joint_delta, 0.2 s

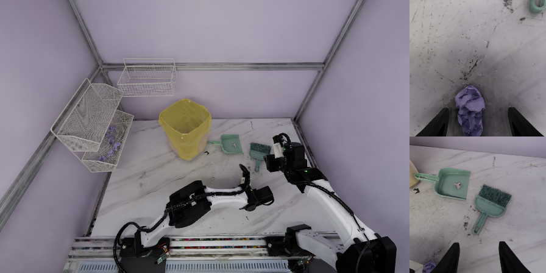R joints 9 61 46 -27 -1 -1, 325 -247 188, 74 13 -66, 18 -98 0, 45. L joints -73 129 95 -41 -30 -62, 223 -130 22, 54 -7 -84, -12 -99 0, 66. Camera -127 61 904, 63 -1 -78, -1 -100 0

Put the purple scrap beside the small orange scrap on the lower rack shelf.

R500500500500500500501 L506500487512487507501
